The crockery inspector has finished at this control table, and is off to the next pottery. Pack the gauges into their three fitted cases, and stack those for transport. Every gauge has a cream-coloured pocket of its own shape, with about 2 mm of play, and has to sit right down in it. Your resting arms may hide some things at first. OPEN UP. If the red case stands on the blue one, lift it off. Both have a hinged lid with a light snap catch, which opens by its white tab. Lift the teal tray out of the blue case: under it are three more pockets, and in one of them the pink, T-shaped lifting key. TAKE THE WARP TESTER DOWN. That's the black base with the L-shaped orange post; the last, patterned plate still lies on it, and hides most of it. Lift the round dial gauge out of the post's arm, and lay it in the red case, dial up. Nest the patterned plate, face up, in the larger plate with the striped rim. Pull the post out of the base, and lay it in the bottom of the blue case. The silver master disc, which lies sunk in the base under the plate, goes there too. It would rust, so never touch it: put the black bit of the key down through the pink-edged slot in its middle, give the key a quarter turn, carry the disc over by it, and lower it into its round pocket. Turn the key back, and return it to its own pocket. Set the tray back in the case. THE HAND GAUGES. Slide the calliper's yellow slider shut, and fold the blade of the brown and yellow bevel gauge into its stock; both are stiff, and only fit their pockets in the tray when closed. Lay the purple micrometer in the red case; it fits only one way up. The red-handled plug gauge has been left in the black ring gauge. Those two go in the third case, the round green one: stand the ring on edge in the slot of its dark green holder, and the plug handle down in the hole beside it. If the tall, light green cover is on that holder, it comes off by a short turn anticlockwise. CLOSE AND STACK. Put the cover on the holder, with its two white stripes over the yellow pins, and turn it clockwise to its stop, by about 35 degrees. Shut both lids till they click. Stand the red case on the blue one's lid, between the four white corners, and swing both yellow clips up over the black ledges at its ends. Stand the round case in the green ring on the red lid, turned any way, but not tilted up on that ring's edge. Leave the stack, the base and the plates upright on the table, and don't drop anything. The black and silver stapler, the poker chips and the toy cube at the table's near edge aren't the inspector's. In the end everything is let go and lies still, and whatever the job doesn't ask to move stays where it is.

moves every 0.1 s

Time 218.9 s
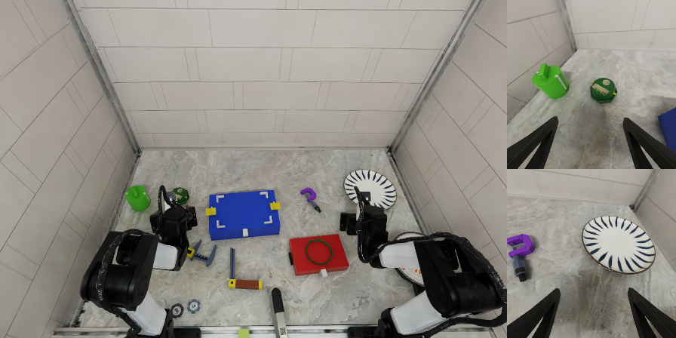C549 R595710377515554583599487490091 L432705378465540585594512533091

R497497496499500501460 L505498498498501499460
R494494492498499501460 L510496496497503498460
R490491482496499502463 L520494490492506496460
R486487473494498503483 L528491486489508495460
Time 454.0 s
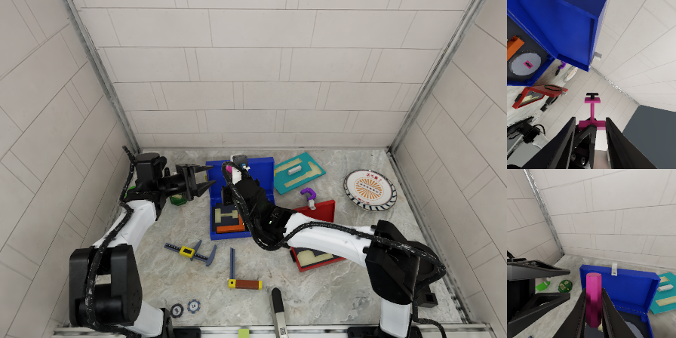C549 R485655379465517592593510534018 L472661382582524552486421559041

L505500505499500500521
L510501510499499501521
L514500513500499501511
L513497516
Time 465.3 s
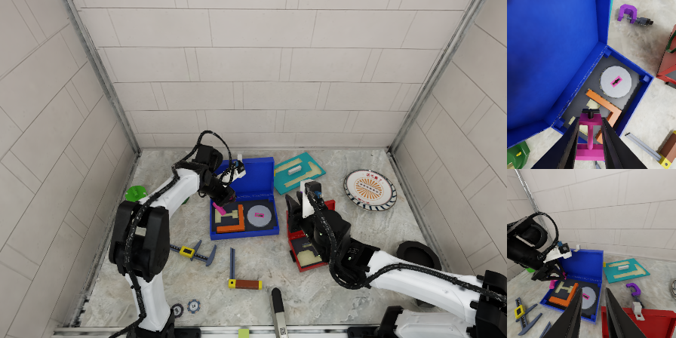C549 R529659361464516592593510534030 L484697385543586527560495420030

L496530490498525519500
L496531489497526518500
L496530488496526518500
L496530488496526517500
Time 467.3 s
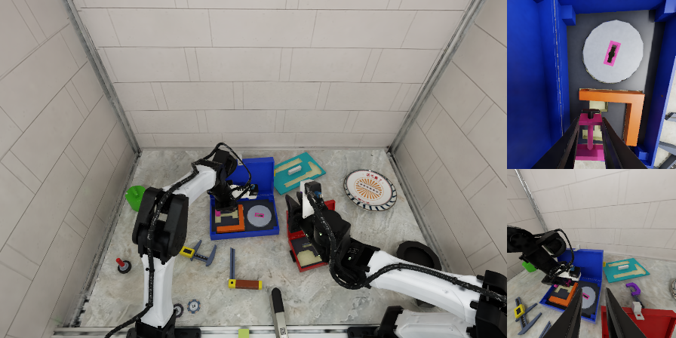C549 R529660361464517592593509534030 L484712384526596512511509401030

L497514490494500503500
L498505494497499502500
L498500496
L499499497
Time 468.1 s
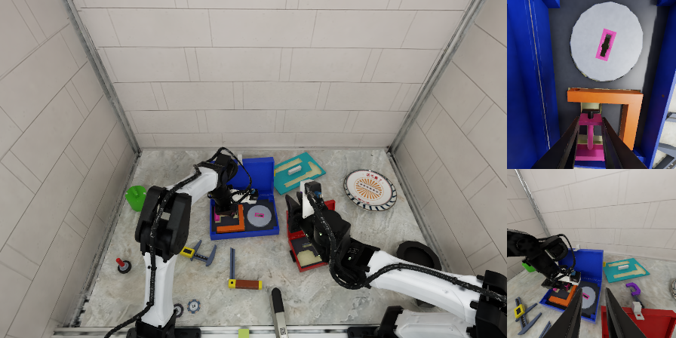C549 R529660361464517592593509534030 L484715382524597508511505401030

L500497501
L501497501
L501497501
L500497501
L500497501
L500497501
L500497501
L500497501
L500497501
L500497501
L500498501
L501500501
L501503501
L501503501
L501503501
L501503501
L501502501
L501502502
L502501502
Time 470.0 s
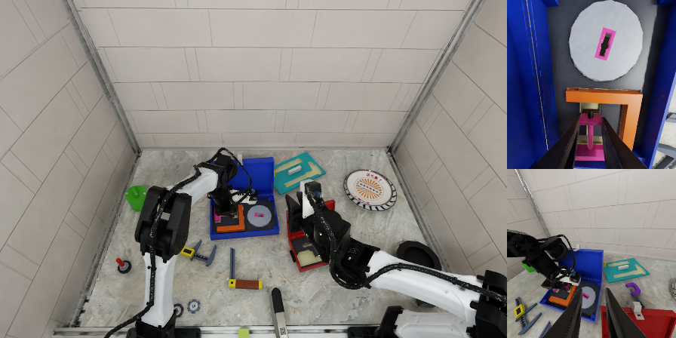C549 R529660361464517592593509534030 L484716382524597508511505401030

L502501502
hold
hold
hold
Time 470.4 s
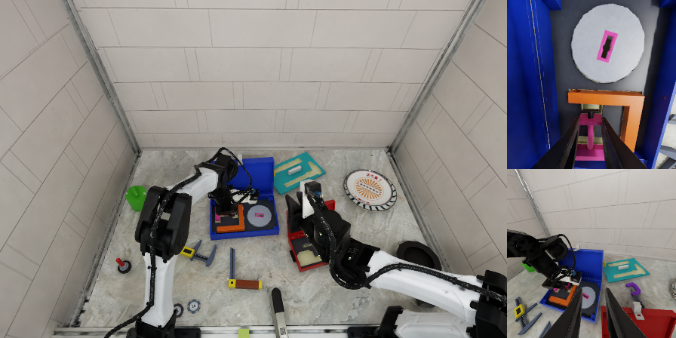C549 R529660361464517592593509534030 L484715382524597509511506401030

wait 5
L500502499500501500500
L500502499
L500504500
L501505502
L501507501
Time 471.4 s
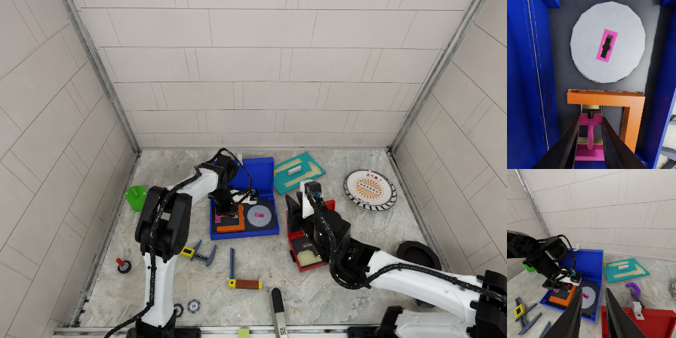C549 R529660361464517592593509534030 L484716382524597509511506401030

L500509499
L499509499
L500506499
L500504501
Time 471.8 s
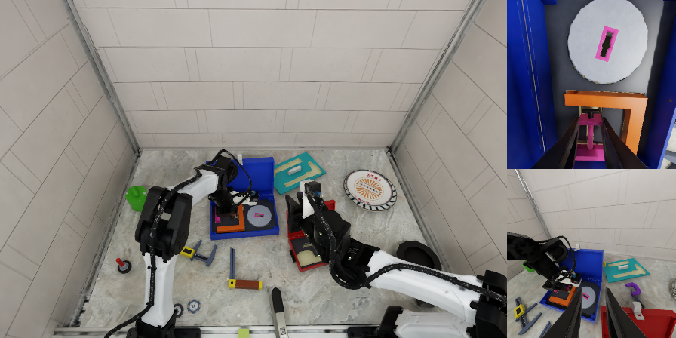C549 R529660361464517592593509534030 L484717382524597509511507401030

L500504500
L500504500
L500504500
L500504500
L500504499
L500504499
L500504499
L500503499
L500503499
L500503499
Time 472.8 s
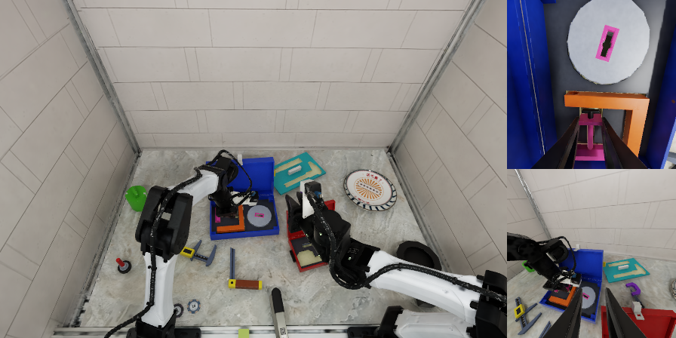C549 R529660361464517592593509534030 L484718382524597509510507401030

hold
hold
hold
hold
R499510511496496498540 L500499500500500500514
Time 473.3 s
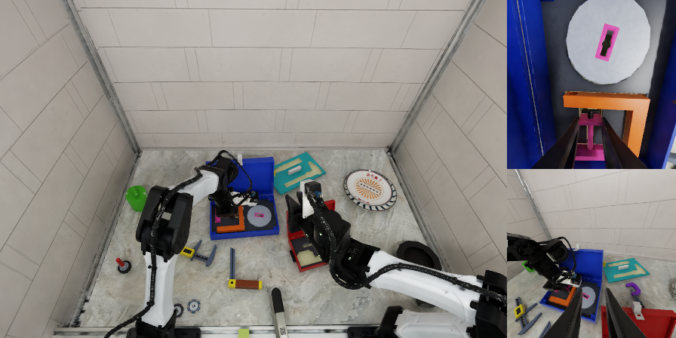C549 R529660361464517592593509535039 L484718382524597509510506401031

R499520522493493496540 L500500500500500500509
R501526532491492494540 L498494498499500500505
R499523533490490494520 L497488496
R497515531492489496510 L496483495498500500500
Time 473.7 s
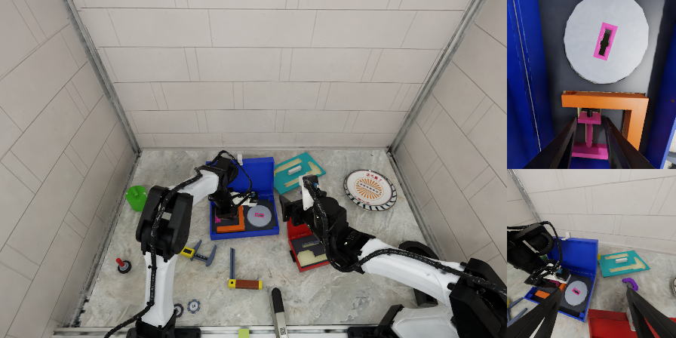C549 R533671372463530588593507536088 L484718381523597507510505401039

R498511531493490496500 L495473498
R499513531493491496500 L496463503502499499500
R500515533493492495500 L496456505503499499500
R502515534493493495500 L497461504504499498500
